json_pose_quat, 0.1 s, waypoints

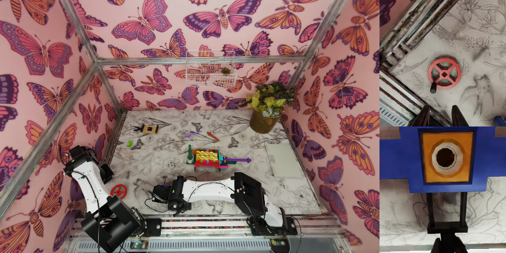R 84 116 36, 8 0 -100, 0 -100 0, 11. L 159 454 151, 12 12 -99, 71 -71 -1, 28. Camera -120 61 885, 63 1 -78, -1 -100 -2
{"right": {"position": [0.084, 0.116, 0.036], "rotation": [0.002, -0.999, 0.000, -0.042], "gripper": 0.011}, "left": {"position": [0.159, 0.454, 0.151], "rotation": [0.035, -0.920, -0.382, -0.077], "gripper": 0.028}}

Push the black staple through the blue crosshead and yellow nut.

{"right": {"position": [0.090, 0.118, 0.036], "rotation": [0.003, -0.999, 0.002, -0.044], "gripper": 0.009}, "left": {"rotation": [0.035, -0.920, -0.382, -0.078], "gripper": 0.027}}
